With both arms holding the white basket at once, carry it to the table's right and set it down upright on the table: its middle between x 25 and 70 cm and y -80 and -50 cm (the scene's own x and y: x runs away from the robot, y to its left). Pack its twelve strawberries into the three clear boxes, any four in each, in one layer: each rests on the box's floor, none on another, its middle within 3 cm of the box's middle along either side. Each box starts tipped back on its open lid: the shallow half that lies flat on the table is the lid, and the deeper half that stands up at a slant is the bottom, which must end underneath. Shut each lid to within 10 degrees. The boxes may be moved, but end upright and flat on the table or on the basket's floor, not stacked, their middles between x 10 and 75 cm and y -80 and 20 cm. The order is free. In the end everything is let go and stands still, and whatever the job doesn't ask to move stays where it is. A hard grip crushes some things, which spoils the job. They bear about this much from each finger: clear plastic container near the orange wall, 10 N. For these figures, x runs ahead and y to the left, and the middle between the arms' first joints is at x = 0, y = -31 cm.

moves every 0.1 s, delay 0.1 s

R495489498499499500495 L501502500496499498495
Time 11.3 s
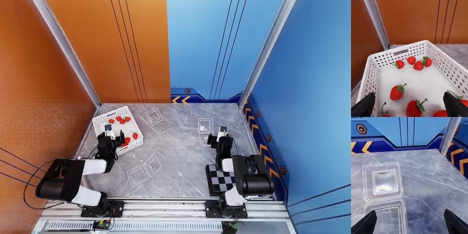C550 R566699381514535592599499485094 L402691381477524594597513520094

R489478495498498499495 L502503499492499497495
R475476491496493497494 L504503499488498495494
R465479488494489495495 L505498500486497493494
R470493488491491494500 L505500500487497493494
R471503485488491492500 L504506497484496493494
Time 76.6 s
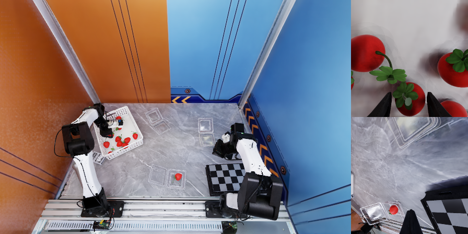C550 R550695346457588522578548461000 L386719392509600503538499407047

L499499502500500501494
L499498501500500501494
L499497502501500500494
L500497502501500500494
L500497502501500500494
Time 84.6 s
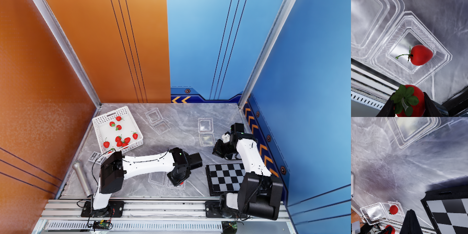C550 R550695346457588522578548461000 L503705313501600500581499559035

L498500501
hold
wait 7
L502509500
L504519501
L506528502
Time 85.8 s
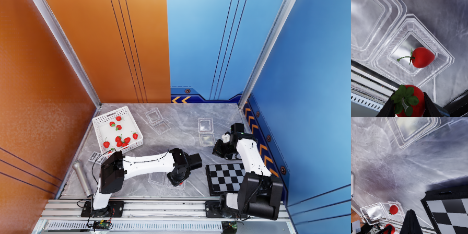C550 R550695346457588522578548461000 L503706313501600501581499558035

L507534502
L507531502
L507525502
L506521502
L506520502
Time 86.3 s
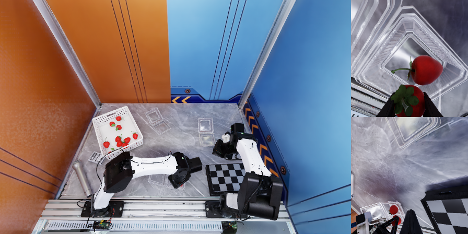C550 R550695346457588522578548461000 L503716313500600500581500559035

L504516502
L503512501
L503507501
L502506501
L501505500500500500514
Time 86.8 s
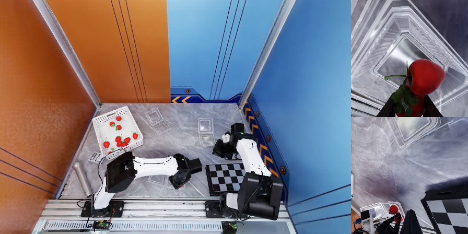C550 R550695346457588522578548461000 L504719313501600500581499559035

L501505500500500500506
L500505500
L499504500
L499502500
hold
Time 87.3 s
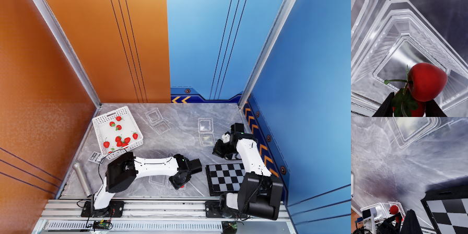C550 R550695346457588522578548461000 L504720313501600500581499559041

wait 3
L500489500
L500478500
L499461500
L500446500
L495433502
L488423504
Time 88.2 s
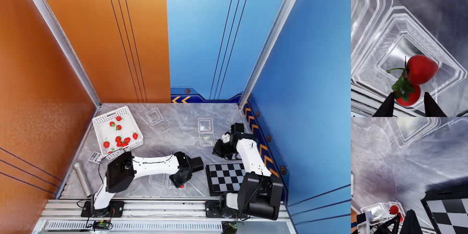C550 R550695346457588522578548461000 L506712314500600500581500558041

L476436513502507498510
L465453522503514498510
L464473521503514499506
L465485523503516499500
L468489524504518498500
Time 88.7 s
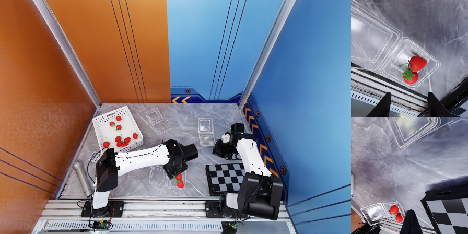C550 R550695346457588522578548461000 L496698321501600502586498550051

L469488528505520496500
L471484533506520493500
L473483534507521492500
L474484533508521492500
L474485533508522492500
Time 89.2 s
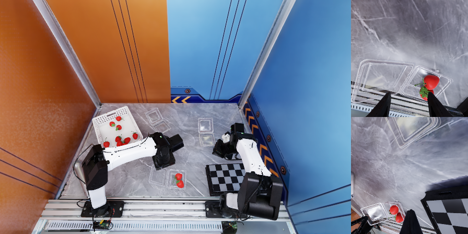C550 R550695346457588522578548461000 L482698332503600503595496532051

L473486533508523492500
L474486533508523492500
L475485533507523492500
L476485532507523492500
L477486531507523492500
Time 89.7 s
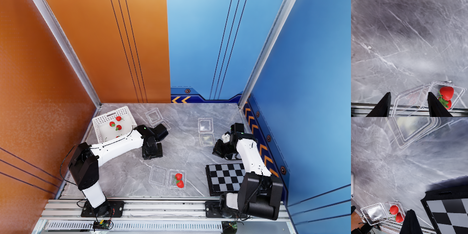C550 R550695346457588522578548461000 L468698344507600506599492511051

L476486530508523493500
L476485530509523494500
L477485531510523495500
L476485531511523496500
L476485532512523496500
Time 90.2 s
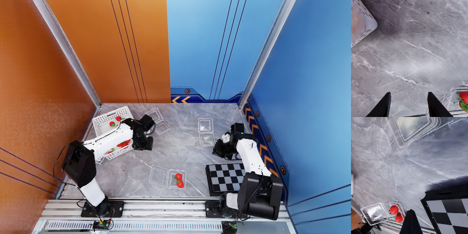C550 R550695346457588522578548461000 L454698356510599508599491489051

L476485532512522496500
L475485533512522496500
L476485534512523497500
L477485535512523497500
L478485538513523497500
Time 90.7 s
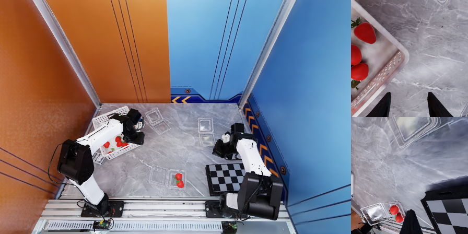C550 R550695346457588522578548461000 L440697366512598513594492468051

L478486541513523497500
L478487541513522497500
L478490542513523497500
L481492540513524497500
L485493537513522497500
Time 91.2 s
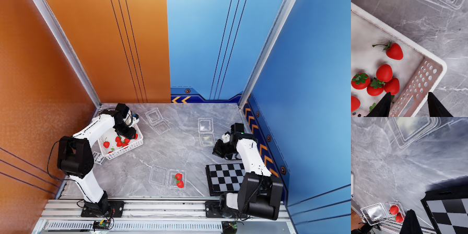C550 R550695346457588522578548461000 L427698378515597517585496448051

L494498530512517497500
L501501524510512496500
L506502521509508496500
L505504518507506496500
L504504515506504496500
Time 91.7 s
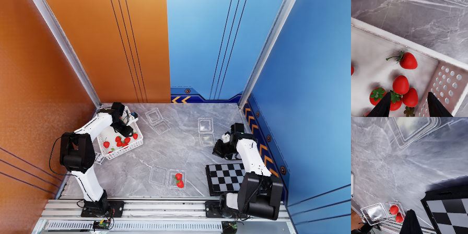C550 R550695346457588522578548461000 L424702384518596520578499437051

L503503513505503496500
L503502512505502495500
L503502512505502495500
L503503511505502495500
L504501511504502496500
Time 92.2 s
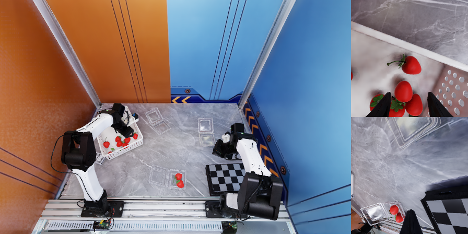C550 R550695346457588522578548461000 L423705385518596521577499436051

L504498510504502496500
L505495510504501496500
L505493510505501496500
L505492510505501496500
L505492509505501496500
